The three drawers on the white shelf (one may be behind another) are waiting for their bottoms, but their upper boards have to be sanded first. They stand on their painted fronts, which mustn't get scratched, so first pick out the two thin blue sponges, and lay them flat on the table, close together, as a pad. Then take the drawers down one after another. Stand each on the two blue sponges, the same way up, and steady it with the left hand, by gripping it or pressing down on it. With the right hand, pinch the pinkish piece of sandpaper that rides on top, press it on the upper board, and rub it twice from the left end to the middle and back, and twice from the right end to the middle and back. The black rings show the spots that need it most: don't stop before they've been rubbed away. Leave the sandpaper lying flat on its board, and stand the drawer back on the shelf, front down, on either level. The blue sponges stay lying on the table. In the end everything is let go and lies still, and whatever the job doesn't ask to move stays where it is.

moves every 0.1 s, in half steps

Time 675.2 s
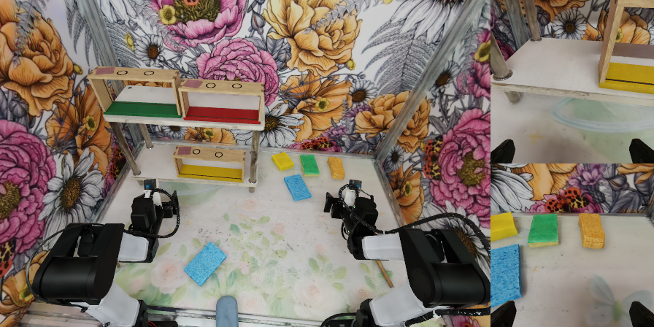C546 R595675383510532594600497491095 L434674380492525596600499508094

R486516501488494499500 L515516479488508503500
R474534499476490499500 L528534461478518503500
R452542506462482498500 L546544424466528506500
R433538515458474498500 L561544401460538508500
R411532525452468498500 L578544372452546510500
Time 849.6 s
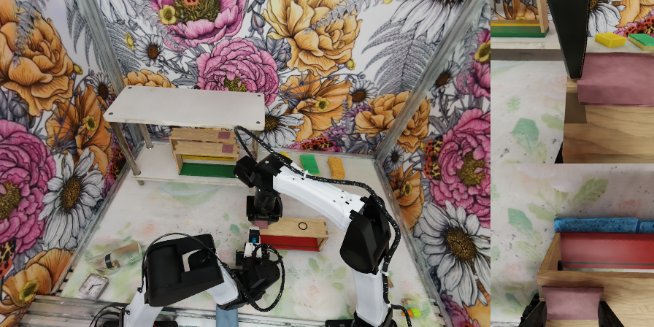C546 R520669348501600500600499499044 L515685349504518598600500496007

R502502492 L465572486481506555495
R502502494 L465574486481506557495
R502502496 L465572486481506555495
R502502498 L465572488481506555495
L463574488481506555495
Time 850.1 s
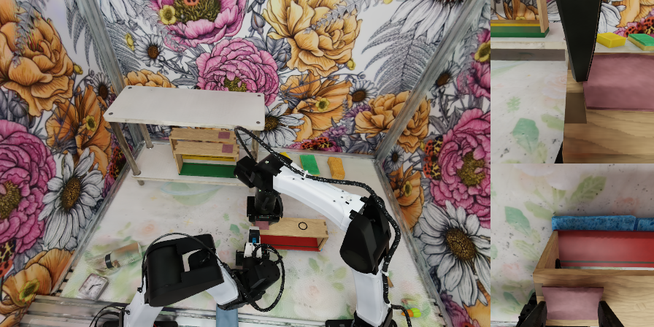C546 R521669347502600500600498499044 L515685349504518598600500496007

L465572488481506555495
L465574486481506557495
R532494500500496500490 L465574486481506557495
R562486501500492502490 L465572486481506555495
R612484496500490500490 L465572486481506555495
R644484503502490502490 L465574486481506555495
R654486502504490504490 L465574486481506555495
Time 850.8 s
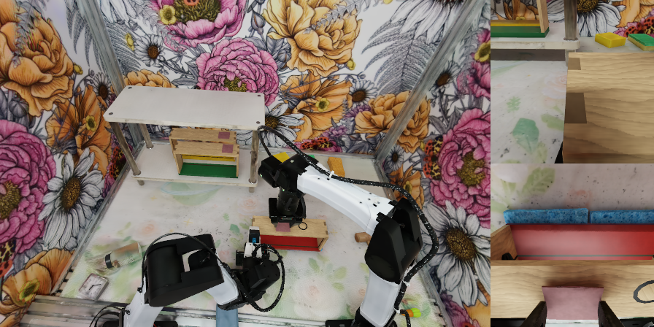C546 R541667345504600497600496498044 L515685349504518598600500496007

R652490504506488506490 L463574488481506555495
R625500508506490506490 L463574488481506555495
R603506509506492504490 L465572486481506555495
R553518509502492504490 L465574486481506555495
R518528507500492502490 L465574486481506555495
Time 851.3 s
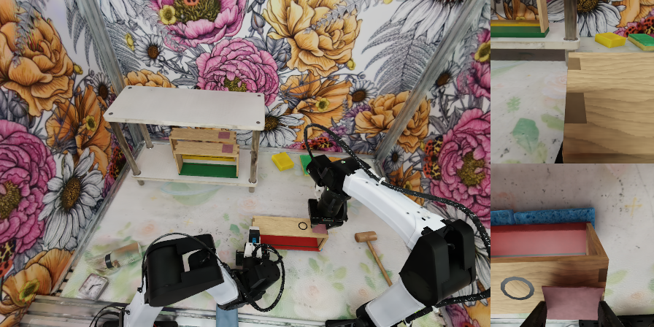C546 R565667344503600497600497495044 L515685349504518598600500496007

R484526507499492512490 L465574486481506555495
R468524508499494520490 L465574486481506555495
R442520511499496522490 L465572486481506555495
R416522510499496522490 L465574488481506555495
R394520511499496520490 L465574488481506555495
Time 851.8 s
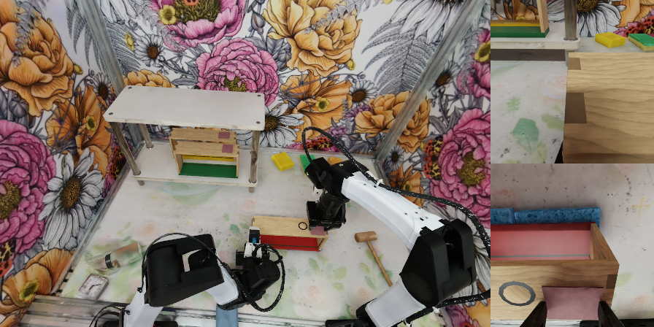C546 R563669343501600497600498496044 L515685349504518598600500496007

R379520514497496522490 L465572486481506555495
R377520516497498522490 L465574486481506555495
R377524514495498522490 L465574486481508555495
R382526512495500520490 L465572488481508555495
R384526512495500518490 L465574486481508555495
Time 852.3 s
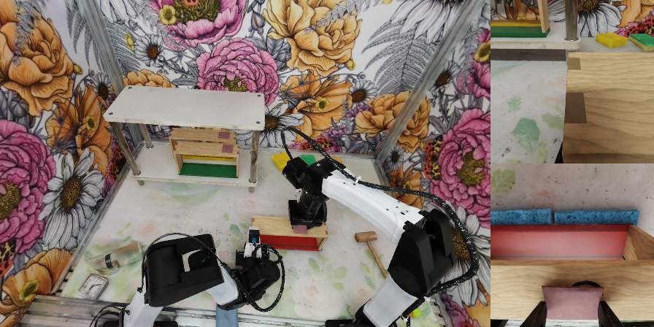C546 R549669345501600499600499497044 L515685349504518598600500496007

R388524510497498512490 L467574486481508555495
R392520511496498508490 L467574486481508555495
R462520500493498486490 L467572486481508555495
R533522488488500469490 L467572486481508555495
R571526484484500469490 L467572488481508555495
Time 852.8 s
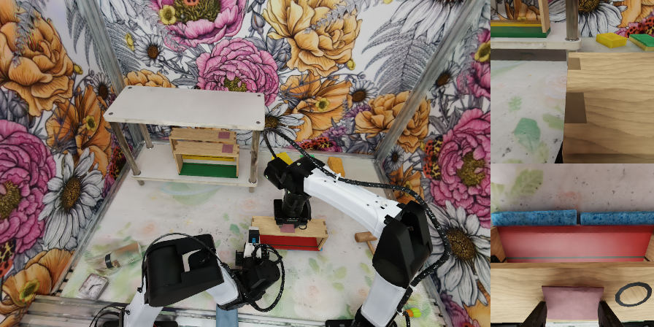C546 R541669345504600499600496499044 L515685349503518598600500497007

R593530481482498469490 L467572488481508555495
R605528479483498471490 L467574486481508555495
R619528476483498473490 L467574486481508555495
R617526476483498473490 L467574486481508555495
R611526476483496475490 L465574486481506555495
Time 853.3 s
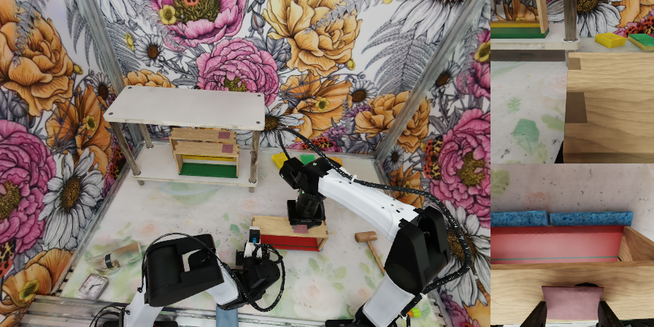C546 R552669345506600499600494498044 L515685349504518598600501496007

R605524477483496477490 L465574486481506555495
R605524477483494479490 L463574486481506555495
R597522481487496487490 L463576486481506553495
R587518488490498495490 L463576486481506553495
R520514497495496514490 L463576486481506553495
